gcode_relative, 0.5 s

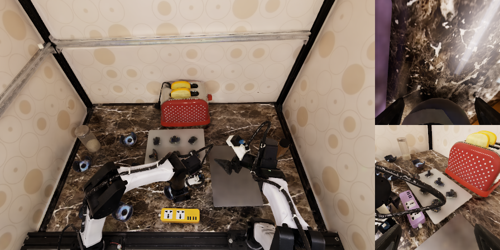R 294 -213 186, 59 74 -31, 78 -62 0, 93. L 205 -17 21, 2 3 -100, -96 -27 -3, 92. Camera -110 -72 903, 61 0 -79, -4 -100 -3

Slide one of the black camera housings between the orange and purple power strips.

T2 G91 G1 X1.0 Y0.9 Z0.1 A0.4 B-0.3 C0.2 S92.5
